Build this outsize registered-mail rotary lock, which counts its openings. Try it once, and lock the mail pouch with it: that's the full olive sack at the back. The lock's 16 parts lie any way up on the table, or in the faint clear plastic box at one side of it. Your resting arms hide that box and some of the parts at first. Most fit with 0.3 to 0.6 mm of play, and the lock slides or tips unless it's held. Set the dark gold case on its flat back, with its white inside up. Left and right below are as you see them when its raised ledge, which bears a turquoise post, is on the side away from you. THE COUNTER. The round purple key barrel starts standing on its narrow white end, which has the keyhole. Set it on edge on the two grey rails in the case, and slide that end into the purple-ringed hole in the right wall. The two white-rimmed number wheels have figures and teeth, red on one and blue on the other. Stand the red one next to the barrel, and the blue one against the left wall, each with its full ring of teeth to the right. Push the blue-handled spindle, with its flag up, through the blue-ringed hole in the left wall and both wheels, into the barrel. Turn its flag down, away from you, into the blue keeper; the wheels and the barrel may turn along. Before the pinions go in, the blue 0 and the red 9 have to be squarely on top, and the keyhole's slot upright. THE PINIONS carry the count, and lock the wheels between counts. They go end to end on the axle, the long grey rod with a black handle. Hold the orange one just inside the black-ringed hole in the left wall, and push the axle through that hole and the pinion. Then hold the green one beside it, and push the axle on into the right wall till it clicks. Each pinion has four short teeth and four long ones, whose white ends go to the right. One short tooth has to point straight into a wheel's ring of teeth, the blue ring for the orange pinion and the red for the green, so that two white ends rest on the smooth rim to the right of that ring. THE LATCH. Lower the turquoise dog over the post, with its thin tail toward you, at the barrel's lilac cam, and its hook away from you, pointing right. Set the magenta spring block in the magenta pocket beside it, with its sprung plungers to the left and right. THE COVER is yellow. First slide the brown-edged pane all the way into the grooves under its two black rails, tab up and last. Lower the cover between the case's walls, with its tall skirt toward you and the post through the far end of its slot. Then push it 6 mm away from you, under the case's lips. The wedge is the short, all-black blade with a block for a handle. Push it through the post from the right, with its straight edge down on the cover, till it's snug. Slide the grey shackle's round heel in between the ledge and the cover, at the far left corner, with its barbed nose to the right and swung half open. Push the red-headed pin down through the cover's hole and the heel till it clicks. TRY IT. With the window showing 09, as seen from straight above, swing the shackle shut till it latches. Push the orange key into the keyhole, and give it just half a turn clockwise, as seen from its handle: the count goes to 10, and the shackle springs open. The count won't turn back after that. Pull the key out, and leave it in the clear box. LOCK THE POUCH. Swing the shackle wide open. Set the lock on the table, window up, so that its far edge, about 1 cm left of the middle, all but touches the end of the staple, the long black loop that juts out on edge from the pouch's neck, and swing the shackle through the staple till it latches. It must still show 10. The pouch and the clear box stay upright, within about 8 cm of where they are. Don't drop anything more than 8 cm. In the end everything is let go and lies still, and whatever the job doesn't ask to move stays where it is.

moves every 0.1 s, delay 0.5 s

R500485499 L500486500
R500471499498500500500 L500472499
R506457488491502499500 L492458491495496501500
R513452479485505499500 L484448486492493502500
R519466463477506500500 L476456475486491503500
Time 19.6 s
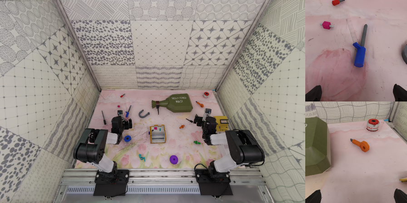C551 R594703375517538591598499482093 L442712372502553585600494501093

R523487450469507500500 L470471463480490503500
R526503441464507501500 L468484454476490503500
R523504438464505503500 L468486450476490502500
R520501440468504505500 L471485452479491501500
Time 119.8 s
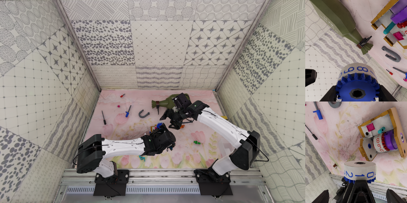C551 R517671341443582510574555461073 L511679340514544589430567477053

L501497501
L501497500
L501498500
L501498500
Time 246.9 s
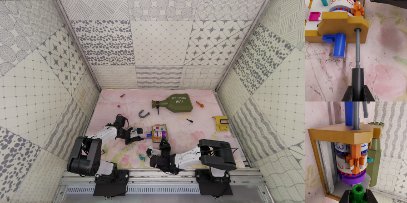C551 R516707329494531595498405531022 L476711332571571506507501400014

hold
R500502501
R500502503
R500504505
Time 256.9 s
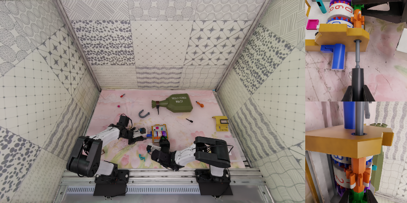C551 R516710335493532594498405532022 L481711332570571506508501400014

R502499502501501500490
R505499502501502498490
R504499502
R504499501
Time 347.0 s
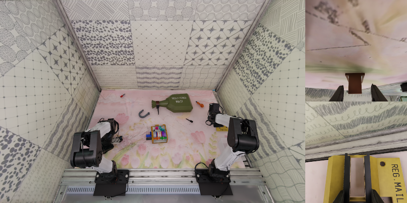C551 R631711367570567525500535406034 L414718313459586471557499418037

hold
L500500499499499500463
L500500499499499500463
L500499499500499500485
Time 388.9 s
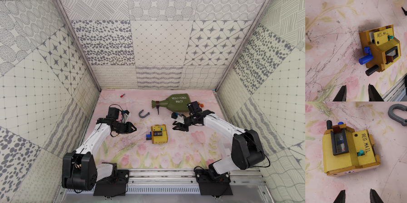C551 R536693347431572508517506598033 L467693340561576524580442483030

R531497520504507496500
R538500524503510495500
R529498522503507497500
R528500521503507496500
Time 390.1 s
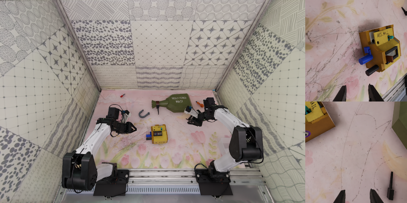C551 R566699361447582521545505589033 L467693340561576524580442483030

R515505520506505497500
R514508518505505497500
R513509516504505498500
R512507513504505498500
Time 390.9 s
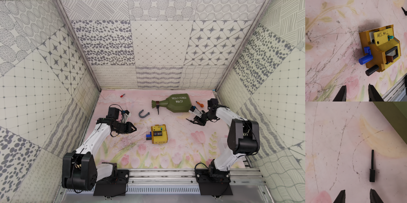C551 R577708367456586524554504584033 L467693340561576524580442483030

R509504510503504499500
R508502509503503500500
R506499508504503500500
R505497507504503500500
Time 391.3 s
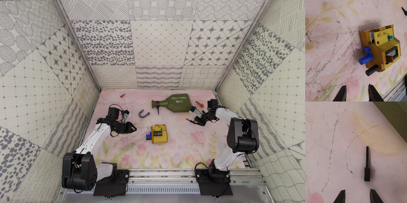C551 R579711368458587526557503582033 L467693340561576524580442483030

R504496507504502500500
R504496507504502500500
R504496507504502501500
R504496506504502501500
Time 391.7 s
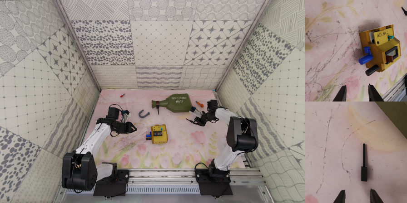C551 R580713369460588526558503581033 L467693340561576524580442483030

R503496504
R500496502
R499495502
R498496501
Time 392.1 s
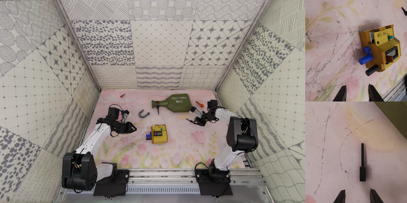C551 R580713369460588527559502581033 L467693340561576524580442483030

R498496500
R498496500
R498496500
R499498500
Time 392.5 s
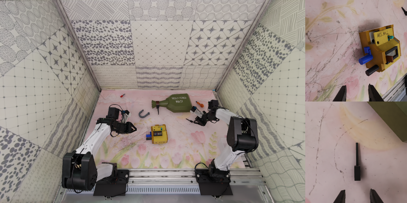C551 R581713370461587529560500580033 L467693340561576524580442483030

hold
hold
hold
R496506502499499499500
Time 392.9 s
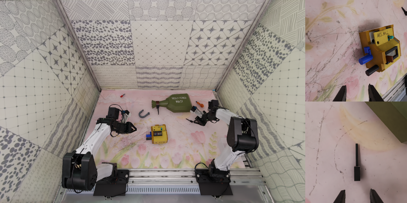C551 R581712371460587530560500580033 L467693340561576524580442483030

R494511503
R492515505
R493518505
R494519502
R496518502497500499500
R496518502
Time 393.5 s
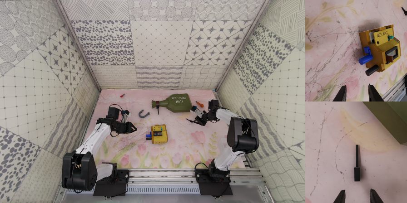C551 R581712371460586531560500580033 L467693340561576524580442483030

R496518503
R496517502
R497517501498500498500
R497517501498500498500
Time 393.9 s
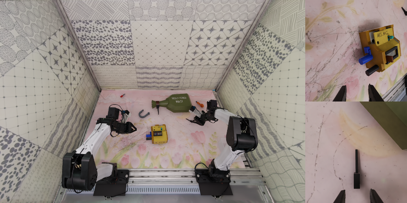C551 R579714372459586531560499580033 L467693340561576524580442483030

R497516500497500498500
R499514500497500498500
R500513500497500498500
R500512500497500498500
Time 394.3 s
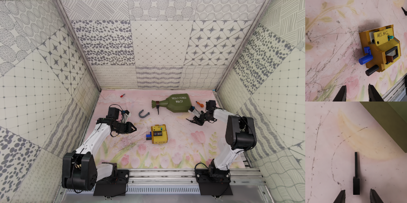C551 R578716373459586531560499580033 L467693340561576524580442483030

R500512499497500498500
R500512499497500498500
R501509500
R501505501
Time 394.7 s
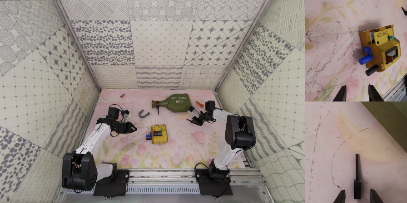C551 R577717373459586531560500580033 L467693340561576524580442483030

R501501502
R500499502
R500499502
R500499502
R500498502
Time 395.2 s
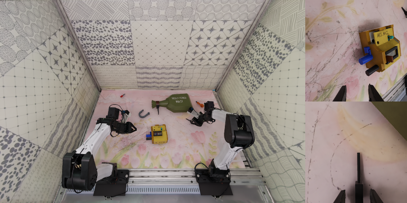C551 R577720373460587529560501580033 L467693340561576524580442483030

R500499502
R500499501
hold
hold
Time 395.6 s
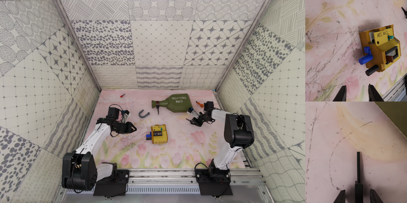C551 R577720373460587529560501580033 L467693340561576524580442483030

hold
R500500500500500500468
R500500500500500500468
R500499500500500500489
R500500500500500500493
R500500500500500500493
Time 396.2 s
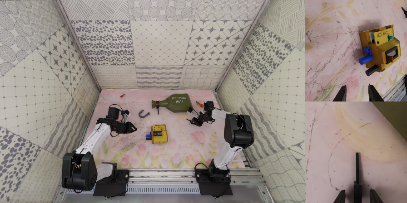C551 R578720373461587529560501580033 L467693340561576524580442483030

R500500500500500500493
hold
hold
hold
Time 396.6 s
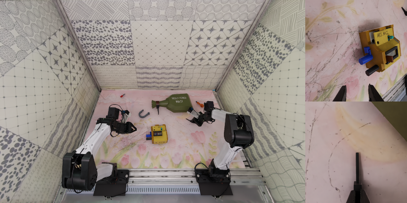C551 R578720373461587529560501580008 L467693340561576524580442483030

hold
R500495500 L506501499504506500527
R500491500 L511502498509513500527
R500478499 L515504498513519499514
R500467498 L518506497514522498500
R487464491500494500493 L520508494515523497500
R475465485500488500493 L522509494515524497500
R463474477500483500493 L521510494514523497500
R459480474499480500493 L521508496514523496500
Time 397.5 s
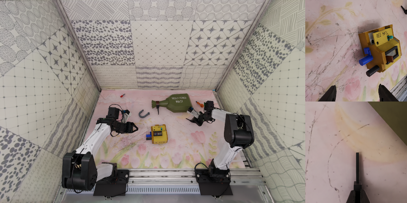C551 R578719374461587529560500580008 L468692341561575525579445473056

R469485477499484500493 L517508496511518496500
R469484479500483501493 L517508495511518496500
R467481480501482501493 L518508493511518496500
R470481483501484502493 L516507493509516496500
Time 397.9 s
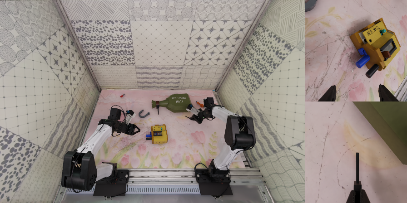C551 R571710373459587527553499585008 L473693341567571523571450449056

R466479481502483502493 L517508493510517496500
R466479480501482503493 L517508494511518496500
R471481481501484503493 L516508493509516496500
R467480480501483503493 L517508492510516496500
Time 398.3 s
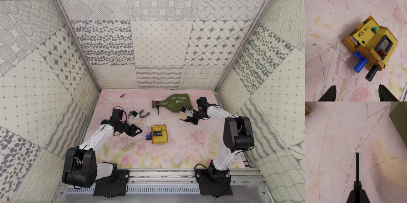C551 R561709367456588517538501593008 L476694341571567521561458433056

R466482478500482503493 L517508492511517495500
R470483480500484502493 L516508492510516495500
R470486480499484503493 L516508493510516495500
R474491480498486502493 L516507492510516495500
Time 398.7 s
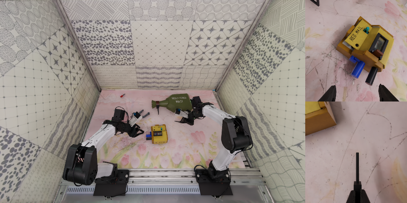C551 R550705363454588510521500598008 L480695341574564519550466420056

R476495481497487502493 L516507492510516495500
R482504483497491501493 L515507491509515495500
R489510486497495501493 L514507491508514495500
R494513489497497501493 L513507491507513495500
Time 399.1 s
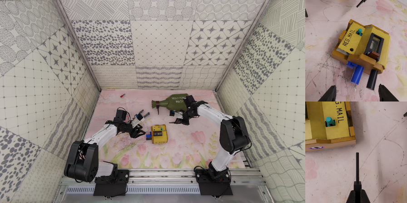C551 R539701359452587504505498600008 L483697341578561517539475411056

R496515490497498501493 L512507491506511496500
R496514491497498501493 L510507490504510496500
R497510492 L511507490505511496500
R498507493 L512508490506512495500
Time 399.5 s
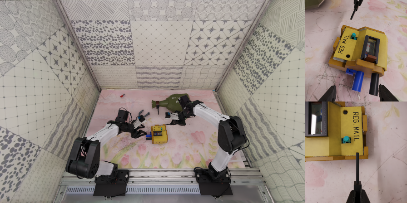C551 R533700356451587499495498600008 L486697341581557514527485405056

R499505493 L514508489507513495500
R500505493 L513507489505512495500
R500505492497500501493 L510506490503509496500
R500504493 L507505491500506497500
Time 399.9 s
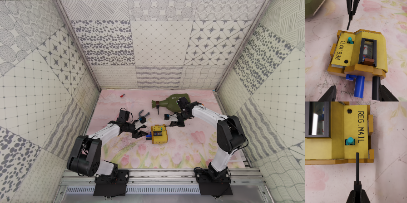C551 R532703354452587498494499600008 L488697342583555513519493402056

R500502495 L505505490498505497500
R499499498 L505506490497504497500
L504506490496504497500
L504505491496503498500
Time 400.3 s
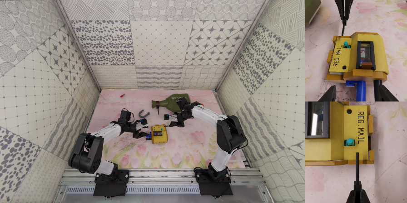C551 R532704354451587498494499600008 L490698341584553510511501401056

L502503494498502499500
L501501496
L500501498
hold
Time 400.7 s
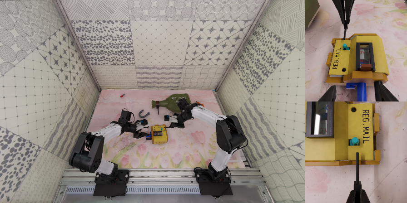C551 R532705353451587496493501600008 L491699340585551508508502400056

hold
hold
L506504500
L511506500
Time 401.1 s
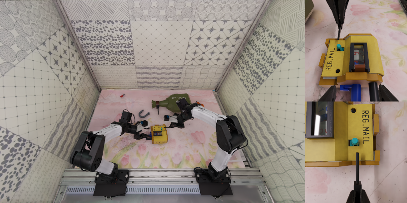C551 R532705353451587496494501600008 L492700339586550506507500400056

L513508501
L511508505
L506506508500496501500
L505505509501496502500
L504506509501496502500
L505507507500496502500
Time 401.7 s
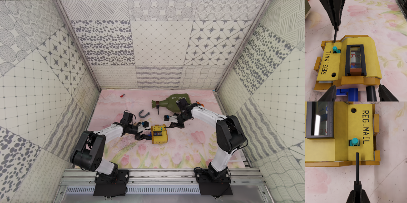C551 R531705353451587496494501600008 L495701337587550503503500400056

L504508507500496503500
L503507507500496503500
L503506508501496503500
L501505508501496502500
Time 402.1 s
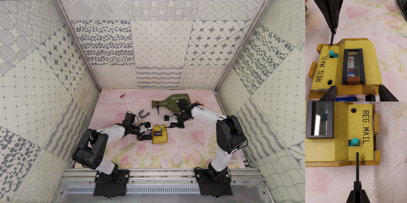C551 R531705353451587496494501600008 L498701337587549503503500400056

L500504507500496502500
L499504507500496502500
L498504507500496503500
L498504506500496503500
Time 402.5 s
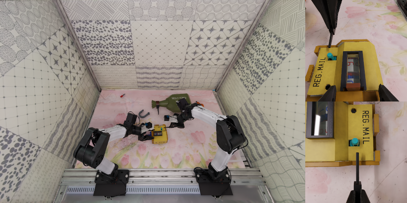C551 R531704353450587496494501600008 L499703337587549503503500400056

L498504506500497503500
L499504505500497502500
L499502504
L500500503
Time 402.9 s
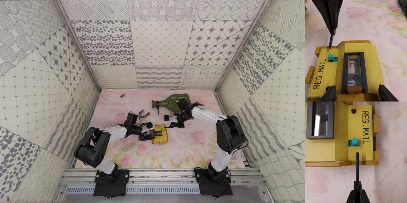C551 R531704353450587496494500600008 L500703338587548503504500400056

hold
hold
hold
hold
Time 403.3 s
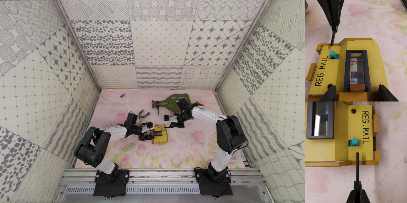C551 R531704353450587496494500600008 L499704339586550505506500400056

L500499499500501500460
L500499499500501500460
L500499499500500500462
L500500498499500500467
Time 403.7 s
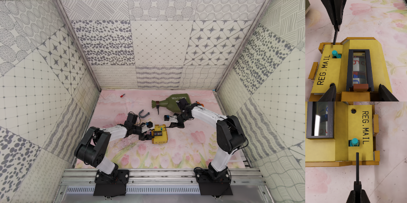C551 R531704353450587496494500600008 L499704339586551506507500400056

L500500498499500500467
L500500498499500500467
L500500498
hold
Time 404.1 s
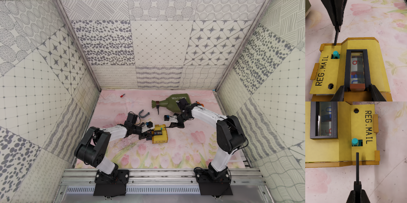C551 R531704353450587496494500600008 L499704340586551507507502400034

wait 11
R499501500 L498504498498500502490
R498502499500499500493 L496508497497499503490
R497504499 L495511497497498504490
R497505499500499501493 L493515495495498506490
R499505499 L493515495495498506490
R499505500 L492518494494497507490
R498504500 L490521493493497508490
R497504500500498501493 L489523493492497508490
R497505499 L488525492491497509490
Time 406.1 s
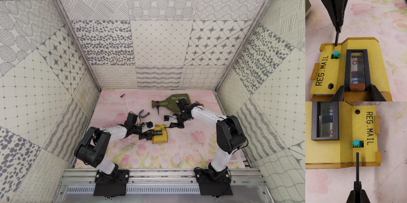C551 R531705352450587496493500600008 L499704340586551507507502400034

R497506499 L487528491491496510490
R497507499 L486530490490496511490
R498507499 L486530490490496511490
R498506499 L487530489490496511490
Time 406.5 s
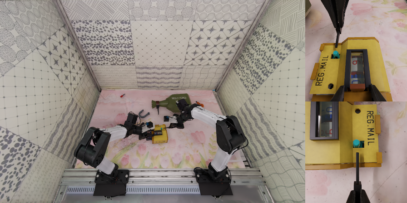C551 R531705353450587497493500600008 L499704340586551507508502400034

R499506499 L487530489490496511490
R499506498 L487530489490496511490
R499506498 L486530489490496511490
R499506498 L486530489490496511490
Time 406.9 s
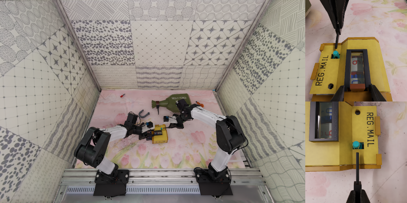C551 R530705353450586497492499600008 L499704340586551507508502400034

R499505498 L487530489490496511490
R499502499 L487530489490496511490
L486530489490496511490
L486530489490496511490
L487530489490496511490
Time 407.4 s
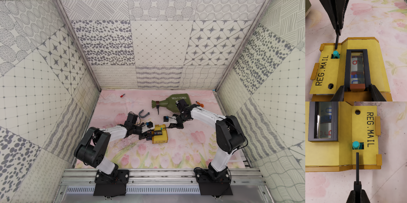C551 R530706353450587497492499600008 L499704340586551507508502400034

L487530489490496511490
L486530489490496511490
R499500501 L486530489490496511490
R498500501 L487530489490496511490
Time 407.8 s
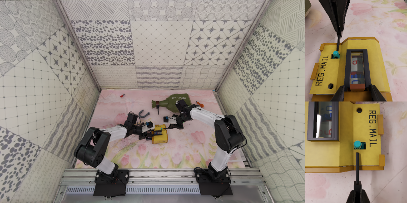C551 R530707352450586495491500600008 L499704340586551507508502400034

R498499501 L487530489490496511490
R498499501 L486530489490496511490
R499499501 L486530489490496511490
R499498501 L487530489490496511490
R499498501 L487530489490496511490
R498499501 L486530489490496511490
R497498501 L486530489490496511490
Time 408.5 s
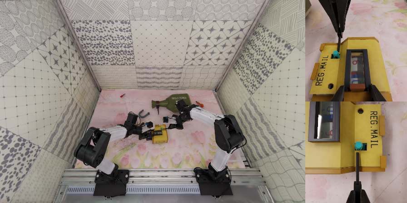C551 R530707352450586495491501600008 L499704340586551507508502400034

R497499502 L486530489490496511490
R497499502 L487530489490496511490
R497498502 L486530489490496511490
R497498502 L486530489490496511490
R496498502 L487530489490496511490
R495498502 L487530489490496510490
R494498502 L486530489490496510490
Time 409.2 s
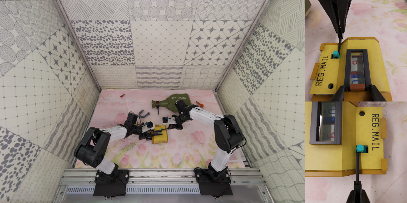C551 R529707351450586495490500600008 L499704340586551507508502400034

R494498502 L487530489490496511490
R494498503 L487530489490497511490
R494498503 L487530489490497511490
R494498503 L487530489490497511490
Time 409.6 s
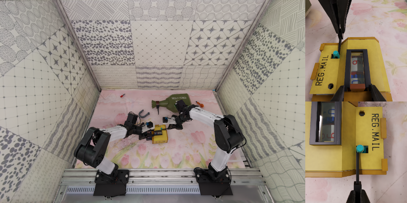C551 R529707351450586495491501600008 L499704340586551508508502400034

R495498502 L487530489490497510490
R500500500500500500493 L487530489490497511490
L487530489490497511490
L487530489490497511490
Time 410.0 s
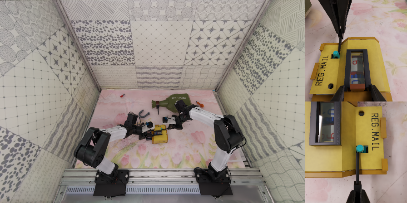C551 R529707351450587494491501600008 L499704340586551508508502400034

L487530489490497511490
R502500502 L487530489490497510490
R504499503 L487530489490497510490
R505499504 L487530489490497511490
R507499505 L487530489490497511490
R506499505 L487530489490497511490
R505499504 L487530489490497511490
R505499503 L487530489490497511490
R505499503 L487530489490497511490
